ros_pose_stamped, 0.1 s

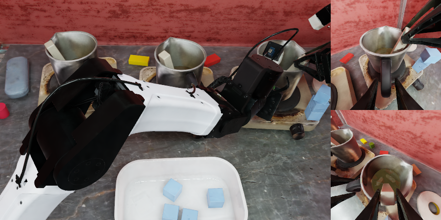R 460 -297 170, 66 51 -55, 63 -78 4, 28. L 414 -205 124, 75 -53 -40, -57 -82 1, 29. Camera -85 29 599, 67 -2 -74, 0 -100 2
right_pose: {position: {x: 0.4597, y: -0.2966, z: 0.1705}, orientation: {x: -0.829, y: -0.301, z: -0.450, w: 0.142}}
right_gripper: {position: 0.0284}
left_pose: {position: {x: 0.4138, y: -0.2051, z: 0.1238}, orientation: {x: 0.799, y: -0.250, z: 0.521, w: 0.168}}
left_gripper: {position: 0.0295}

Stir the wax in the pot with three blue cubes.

right_pose: {position: {x: 0.4597, y: -0.2966, z: 0.1705}, orientation: {x: -0.829, y: -0.301, z: -0.450, w: 0.143}}
right_gripper: {position: 0.0000}
left_pose: {position: {x: 0.4141, y: -0.2048, z: 0.1239}, orientation: {x: 0.799, y: -0.250, z: 0.521, w: 0.168}}
left_gripper: {position: 0.0000}
